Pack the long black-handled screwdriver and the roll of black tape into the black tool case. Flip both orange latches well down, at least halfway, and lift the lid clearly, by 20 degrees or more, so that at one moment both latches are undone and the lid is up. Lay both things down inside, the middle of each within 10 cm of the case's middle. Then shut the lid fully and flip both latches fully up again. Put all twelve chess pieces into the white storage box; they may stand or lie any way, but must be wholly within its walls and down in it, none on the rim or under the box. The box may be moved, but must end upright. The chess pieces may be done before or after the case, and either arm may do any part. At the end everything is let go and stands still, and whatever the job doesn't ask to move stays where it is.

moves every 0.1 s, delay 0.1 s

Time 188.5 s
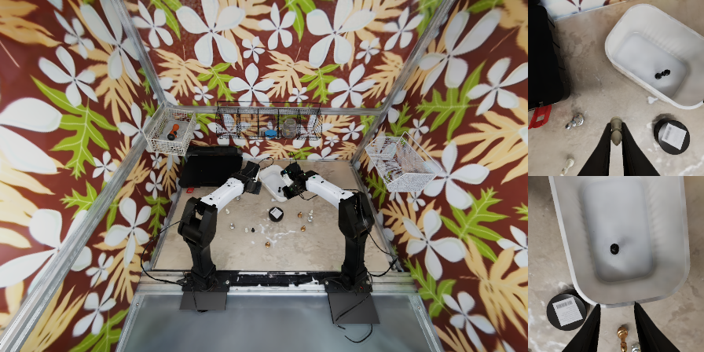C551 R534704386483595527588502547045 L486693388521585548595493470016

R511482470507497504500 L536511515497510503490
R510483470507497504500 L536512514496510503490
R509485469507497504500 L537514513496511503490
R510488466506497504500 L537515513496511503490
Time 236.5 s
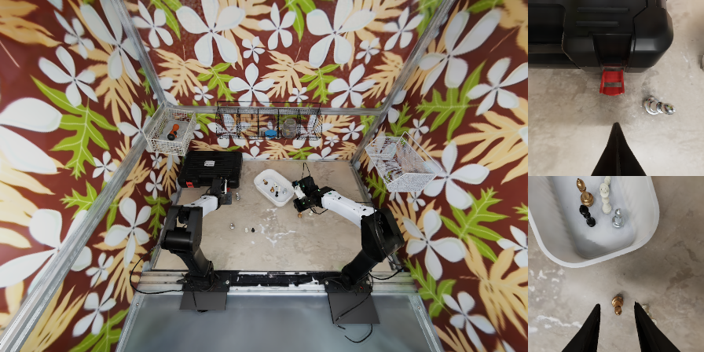C551 R547704369482593533590502544045 L441711381503581558600495502000

R510490487505501503500 L497490502503499500500
R510491489505501502500 L498495501
R510492489504501502500 L498499500
R509492490504501502500
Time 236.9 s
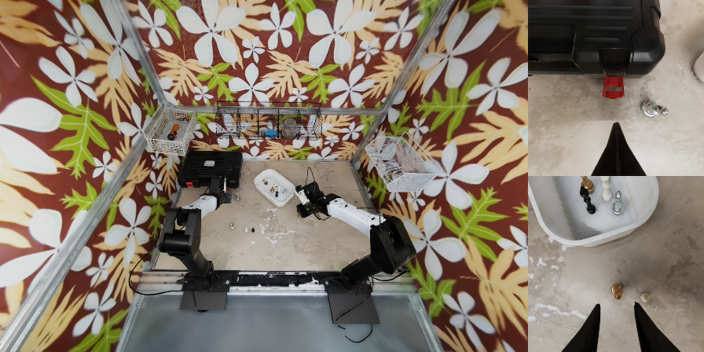C551 R549704364481592534590502544045 L440709381503580560600495502000

R507492493504501502500
R506492496504501502500
R506492496504501502500
R506492496503501502500
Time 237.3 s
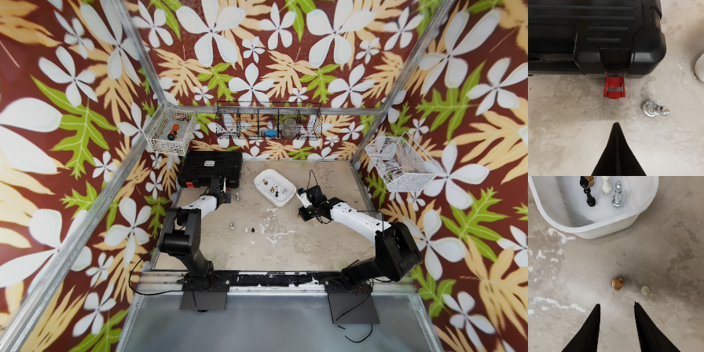C551 R550705362481592535590502544045 L440709381503580560600495502000

R507492495503502502500
R506492496503502502500
R506492497503502501500
R504492499503502501500
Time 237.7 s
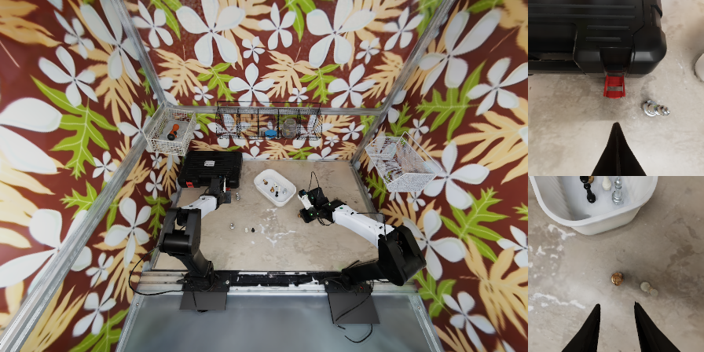C551 R551705360480592535590502544045 L440709381503580560600495502000

R503492501503502501500
R504492501503502501500
R504492502503502501500
R504492502503502501500
R503493502
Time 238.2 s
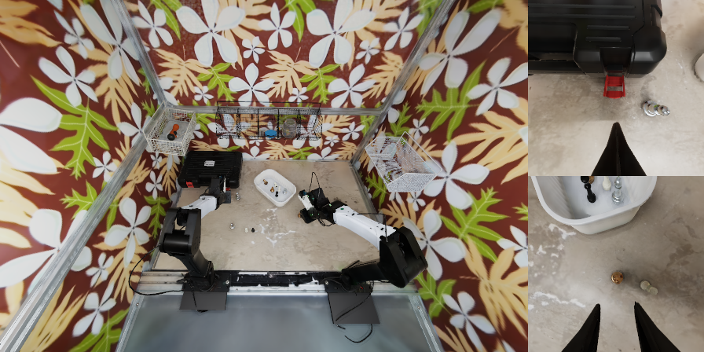C551 R552704360480591537590502544045 L440709381503580560600495502000

R502496501
R502499500
hold
hold
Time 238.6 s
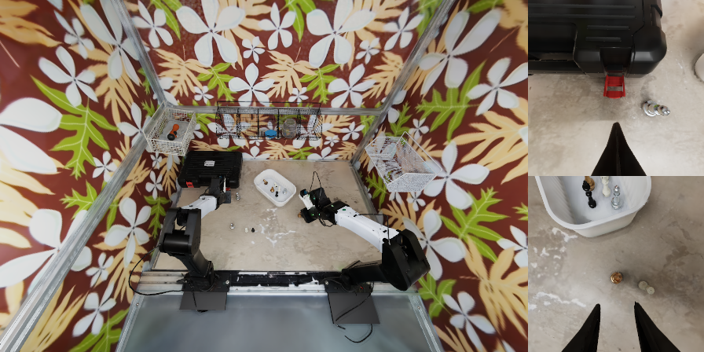C551 R552702360480590538590502543045 L440709381503580560600495502000

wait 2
R498508505 L499511505
R495516511 L498522509
R493526515 L498528511
R492533518 L499530509
R491534518 L500522510
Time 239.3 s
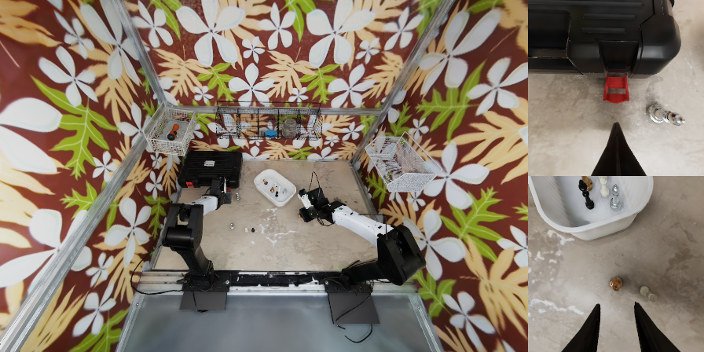C551 R551709363480591537590502543046 L439717383502581559600495503000

R490531519 L500517512
R491525517 L500512517
R493522514 L500508522
R495514509500499501460 L500500524
